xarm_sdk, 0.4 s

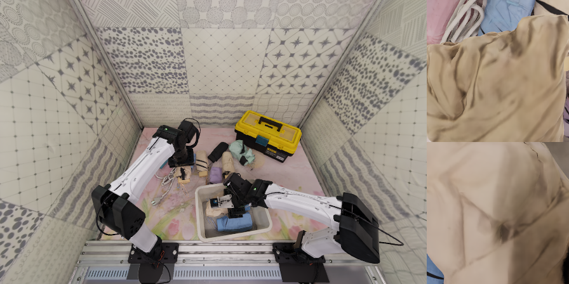R 167 -7 77, 4 39 -92, 98 14 11, 73. L 316 193 199, 19 5 -98, 13 -99 -2, 55. Camera -44 59 800, 63 0 -77, 0 -100 1
right.set_servo_cartesian([167.1, -6.8, 77.5, 173.4, -22.4, 100.5])
right.set_gripper_position(670)
left.set_servo_cartesian([315.9, 192.5, 198.9, -178.6, -10.9, 7.0])
left.set_gripper_position(503)

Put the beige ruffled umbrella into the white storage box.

right.set_servo_cartesian([185.7, -3.1, 190.7, 173.1, -25.4, 89.3])
right.set_gripper_position(678)
left.set_servo_cartesian([313.8, 190.7, 205.0, -179.9, -11.7, 6.4])
left.set_gripper_position(130)
